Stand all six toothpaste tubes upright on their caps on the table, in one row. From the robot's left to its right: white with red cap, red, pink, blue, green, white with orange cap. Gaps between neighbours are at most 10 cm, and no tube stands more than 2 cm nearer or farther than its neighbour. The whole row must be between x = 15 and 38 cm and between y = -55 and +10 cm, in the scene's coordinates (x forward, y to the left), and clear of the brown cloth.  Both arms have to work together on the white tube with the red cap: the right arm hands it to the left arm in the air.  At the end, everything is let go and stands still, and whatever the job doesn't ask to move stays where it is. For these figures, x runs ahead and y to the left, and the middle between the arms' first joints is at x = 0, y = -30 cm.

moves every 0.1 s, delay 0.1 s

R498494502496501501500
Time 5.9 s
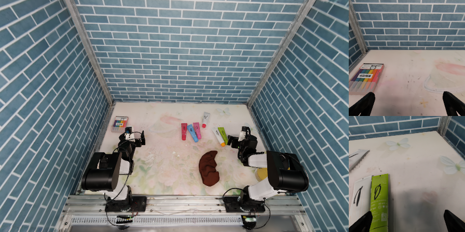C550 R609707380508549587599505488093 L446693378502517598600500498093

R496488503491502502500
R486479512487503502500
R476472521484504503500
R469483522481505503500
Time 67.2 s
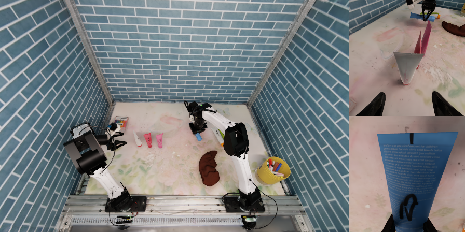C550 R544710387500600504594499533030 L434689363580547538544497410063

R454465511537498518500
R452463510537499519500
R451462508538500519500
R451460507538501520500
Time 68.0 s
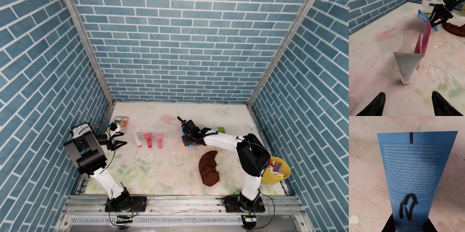C550 R526709375481585549591496542030 L434689363580547538544497410063

R451457504538502524500
R451455504538502526500
R453455505537502527500
R458457506535502526500
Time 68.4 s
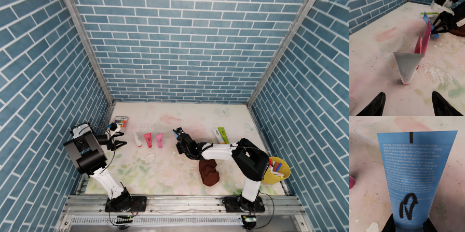C550 R514709370470564571590494544030 L434689363580547538544497410063

R468462508529502522500
R473466507527502520500
R476466507526501520500
R477468504524501519500
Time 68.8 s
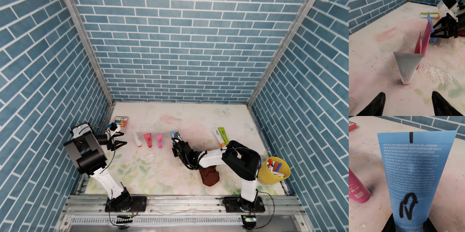C550 R508709370465548580590493543030 L434689363580547538544497410063

R481468502520500517500
R484470501518500516500
R486473501518499516500
R486475500519499516500
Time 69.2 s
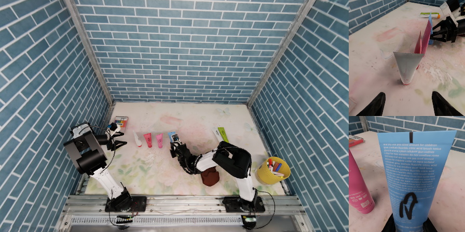C550 R505709371462534586590493543030 L434689363580547538544497410063

R487477499518499515500
R489479498517498514500
R491479497513498512500
R493480497510498511500
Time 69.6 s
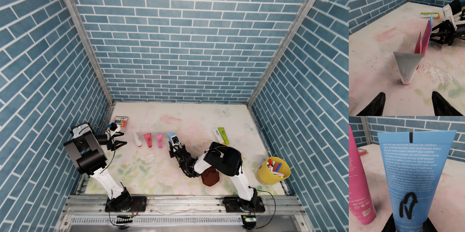C550 R503709372460520589590494542030 L434689363580547538544497410063

R494480496507498509500
R494480496506498509500
R494480496505498508500
R494480496505498508500
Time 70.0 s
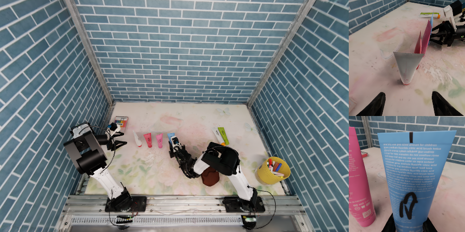C550 R503709372459517590590493542030 L434689363580547538544497410063

R494481496505498508500
R495483497504499508500
R496485498503499507500
R498490499502500505500
